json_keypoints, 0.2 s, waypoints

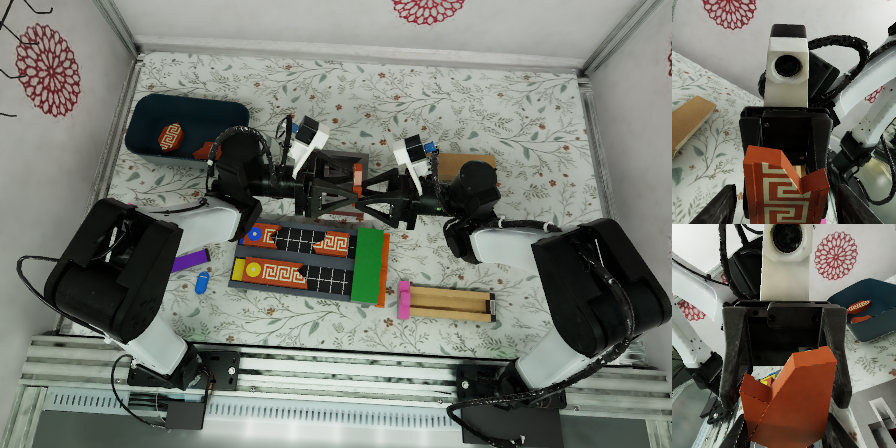R 301 -8 178, 0 100 0, 86 0 -51, 46. L 311 19 194, -1 -100 -2, -85 0 52, 63. Camera 25 37 800, 34 0 -94, 5 -100 2
{"right": {"points": [301.8, -128.3, 178.4, 273.1, -8.4, 194.6, 329.6, -8.3, 161.2]}, "left": {"points": [312.2, 138.5, 196.9, 275.5, 18.4, 215.8, 346.7, 18.7, 172.5]}}

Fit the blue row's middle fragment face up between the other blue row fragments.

{"right": {"points": [301.9, -128.3, 178.6, 280.1, -8.3, 190.7, 322.8, -8.3, 165.4]}, "left": {"points": [315.2, 137.4, 205.0, 278.6, 17.1, 224.0, 351.8, 17.7, 182.8]}}
